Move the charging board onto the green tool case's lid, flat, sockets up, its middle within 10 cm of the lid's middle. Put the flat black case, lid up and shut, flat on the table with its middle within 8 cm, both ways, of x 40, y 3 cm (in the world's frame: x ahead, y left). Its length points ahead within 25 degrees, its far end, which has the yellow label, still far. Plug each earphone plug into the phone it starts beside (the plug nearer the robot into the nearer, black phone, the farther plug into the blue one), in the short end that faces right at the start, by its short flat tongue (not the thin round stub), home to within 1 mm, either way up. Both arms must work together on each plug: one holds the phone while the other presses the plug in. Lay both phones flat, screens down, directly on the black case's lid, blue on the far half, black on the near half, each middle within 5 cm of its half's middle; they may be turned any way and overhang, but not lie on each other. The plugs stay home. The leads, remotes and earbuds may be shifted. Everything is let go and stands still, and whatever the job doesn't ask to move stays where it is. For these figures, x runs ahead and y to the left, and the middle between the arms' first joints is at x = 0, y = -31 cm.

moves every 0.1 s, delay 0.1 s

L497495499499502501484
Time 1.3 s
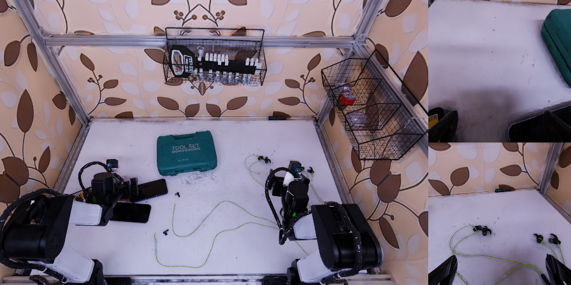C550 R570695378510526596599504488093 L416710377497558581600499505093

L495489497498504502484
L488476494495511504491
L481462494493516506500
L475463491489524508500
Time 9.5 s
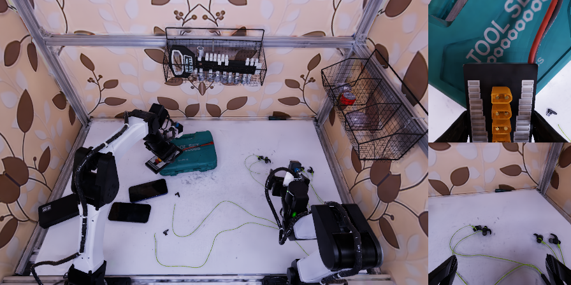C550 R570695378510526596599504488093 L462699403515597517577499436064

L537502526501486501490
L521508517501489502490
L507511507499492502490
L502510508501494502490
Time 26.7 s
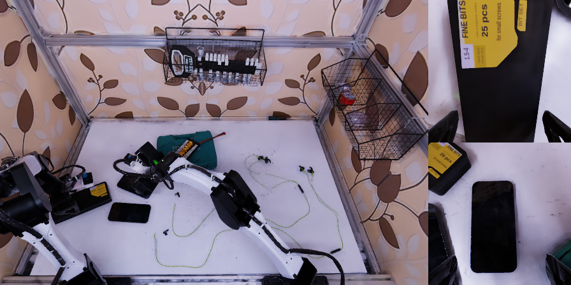C550 R438709377448582524542499591093 L374713357517598507544499410092

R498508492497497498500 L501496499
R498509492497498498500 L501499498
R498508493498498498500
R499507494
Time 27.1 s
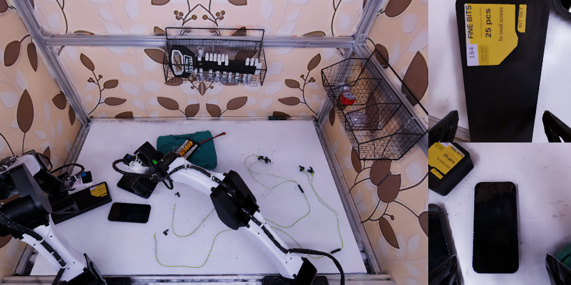C550 R437710376449583522540500591093 L374712357517598508544500410092

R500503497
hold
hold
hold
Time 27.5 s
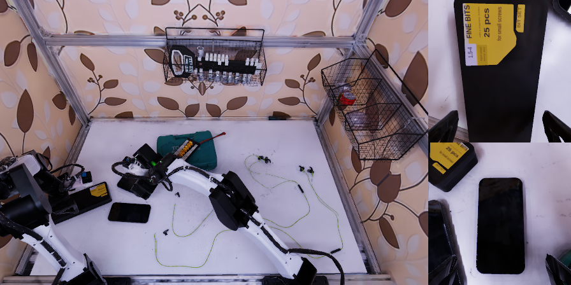C550 R437711375449583521539501592093 L374712357517598508544499410092

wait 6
R496500503501500502500 L502502500
R492500504501500503500 L503504500
R484499506503500506500 L502503500
R477499508504500509500 L501501503
R477499507504500509500 L499500505
R479499506504500509500 L499499505
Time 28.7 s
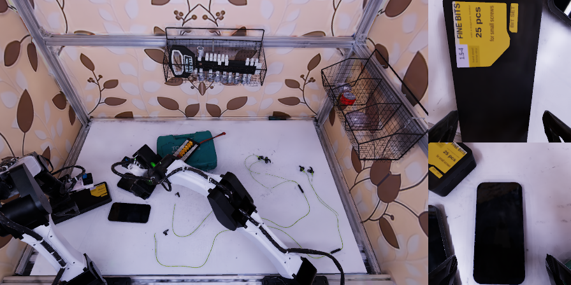C550 R434713377446581523539500592093 L375713355518598506544498410092

R483500503503500507500 L499499505
R487503501502500506500 L499499505
R490510500501500504500 L499503505
R493517498 L500507504
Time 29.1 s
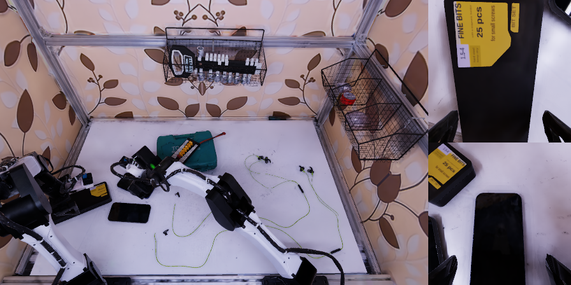C550 R431713378442578525539499592093 L374713356518598507544499410092

R495522497 L500513502
R496524496 L500518501
R496519496 L500520502
R495514497 L500522501
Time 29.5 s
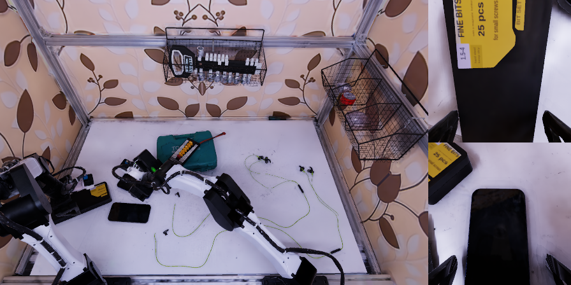C550 R431720378443578525539499592093 L374715356516598509544501410092

R495507497 L501518501
R495504497 L501514501
R496504497 L501510501
R496505496 L501509500
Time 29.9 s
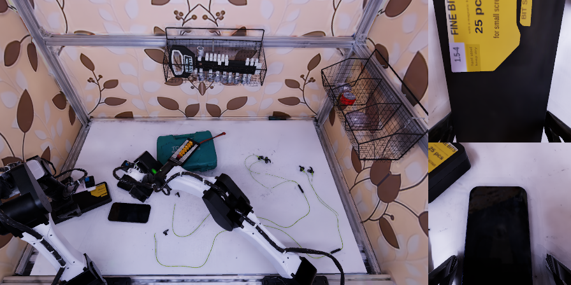C550 R431720378442577525539499592093 L374718357516598510544502410092

R497505496 L501509499
R497505496 L502509499
R497505496499500501460 L502507499498500498478
R499504497499500500460 L501504499499500499478
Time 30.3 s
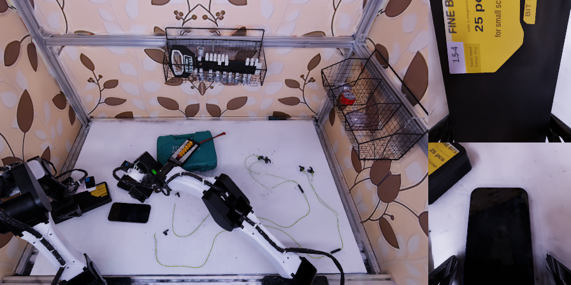C550 R430721378441577525539500592074 L374720357517598509544500410086

R500504498499500500476 L501501499500500499485
R501504499499500499480 L501501499500500499485
R501504499499500499480 L501501499500500499485
R501504499500500499480 L502501500
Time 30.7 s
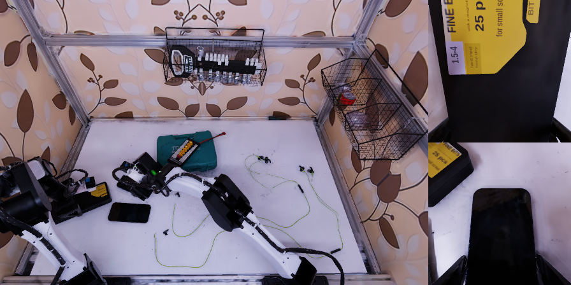C550 R429721377440576525539500592071 L374720357517598509544500410086

R501504499 L502501500
R501504499 L502501500
R501504500 L501501499
R502504499 L501501500
R501503500 L502501500
R502503500 L502501500
R502503499 L502501500
R502503499
R502503499
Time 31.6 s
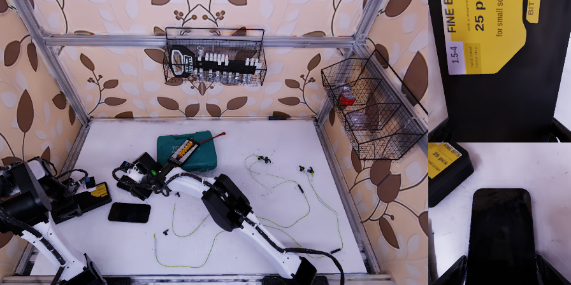C550 R429720377440576525539500592071 L374720357517598509544500410086

R502504499
R502504499
R502503499
R502503499
R502500499
R502496498
R505486496
R508477495
R515464490 L501498499
R520451487 L501496499
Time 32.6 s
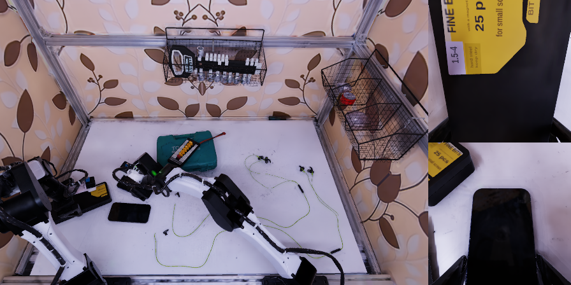C550 R431720376441577525539500592071 L374720357517598509544500410086

R525442485 L502488501
R525433486 L502481501500499500490
R525428486503501506490 L506474508500493500490
R524423488505501509490 L509467514500488500490
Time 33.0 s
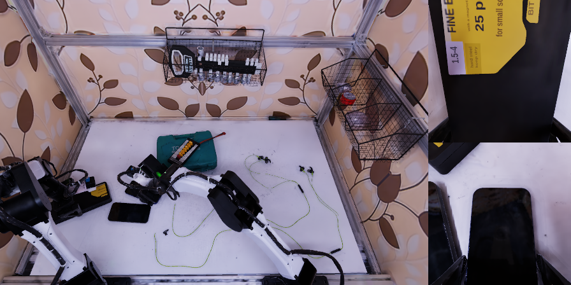C550 R445718366450585519539502592071 L376719356519598507547498412086

R524419492502505512490 L514467527500479501490
R524415497500509514490 L515468540502472503490
R528414503492517515490 L515472549503465505490
R534416505485524515490 L515477552503461505490
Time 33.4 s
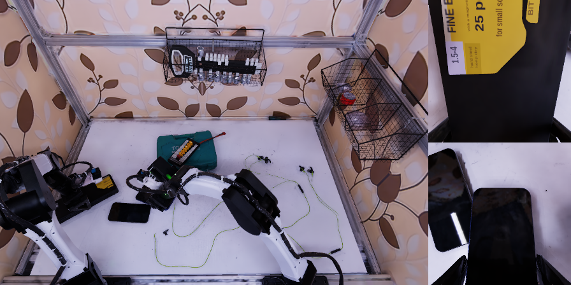C550 R456709360453587516546509588071 L384716365519598508565493425086

R540421508479529515490 L513481555504458506490
R545427506475532513490 L511483557504456507490
R545434502473533513490 L508483557505456508490
R543439499472533512490 L506482558505457509490
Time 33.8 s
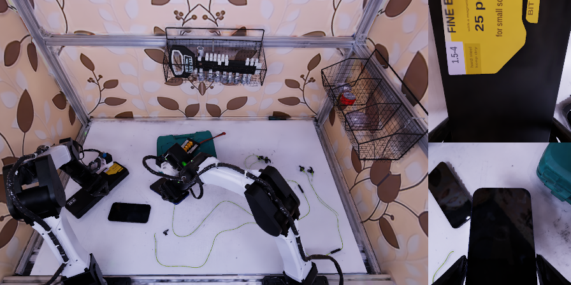C550 R470700361455589510569527567071 L393717375516598509586490449086

R541443499471533512490 L500486552506463509490
R539444500472533512490 L496491546507468509490
R537444500472533512490 L491497534507476509490
R536443501473533512490 L487502525506483509490
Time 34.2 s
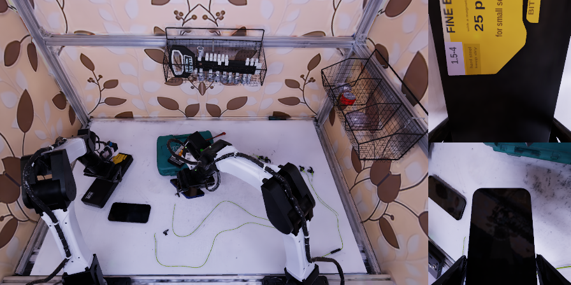C550 R485696361457590497586542528071 L398719386512598513597492476086

R532443503474533512490 L485503518505488509490
R530444505475533512490 L485505514504492509490
R527445508476534512490 L487506512503494508490
R525448509476534512490 L489507511503496507490
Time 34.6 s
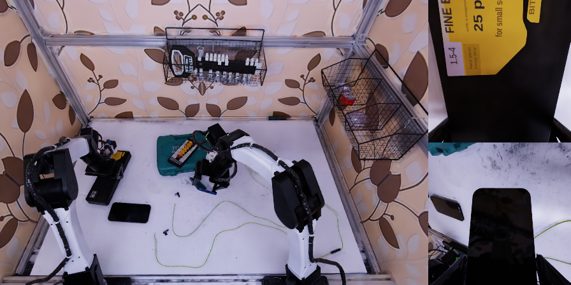C550 R498692362454587485588544483071 L397719388508598515598495483086

R525449510475534512490 L489507510503497507490
R524451511475533511490 L489507509503497506490
R523456513474533511490 L490507509503498506490
R522462513472533511490 L490507509502498506490
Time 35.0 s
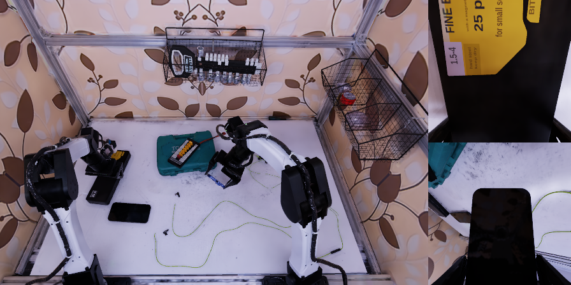C550 R507686366445581480574537444071 L397719388507598516599495484086

R521468513470533510490 L490507508502498506490
R521469514469533510490 L490507509502498506490
R518467515471532510490 L490507509502498506490
R517466514472531510490 L490507509503498506490
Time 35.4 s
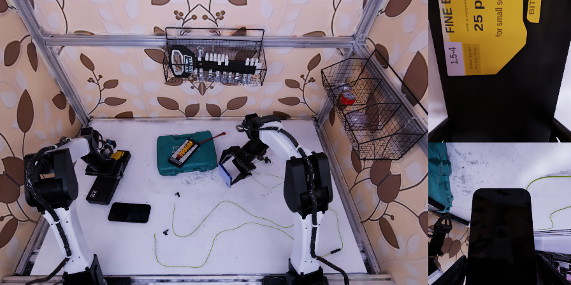C550 R515687370437573475551515415071 L397719388507598516599495484086

R512466511478525510490 L490507509502498506514
R508467508484520509490 L490507509502498506508
R502467505491513508490 L490506509502498506507
R498467503496509507490 L490505506502498506500
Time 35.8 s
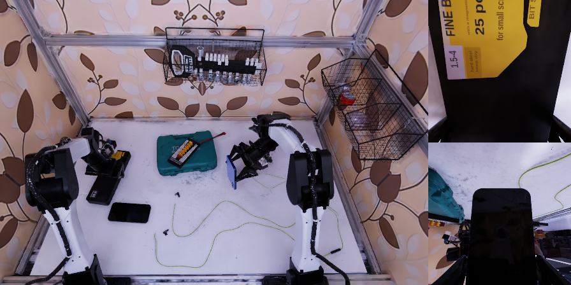C550 R520686373431567474532497405071 L397720389507598517599496484092

R497468503499506507490 L490504504501498506500
R498469504501505507490 L491504502500499505500
R498470504502504507490 L492504501500499505500
R498470504502504507490 L493504500500499504500
